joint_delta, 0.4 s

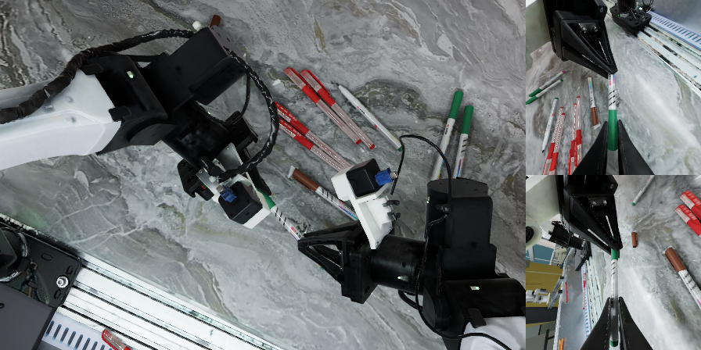R joints 27 85 34 -14 -55 -5, 178 -60 86, -16 84 -51, 63 -31 -72, 9. L joints -32 95 50 -23 47 80, 211 26 84, -19 -75 -64, -87 42 -24, 11. Camera 145 -10 746, 13 6 -99, 41 -91 0

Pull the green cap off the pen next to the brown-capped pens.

R495495497401505500491 L522485513462420494489
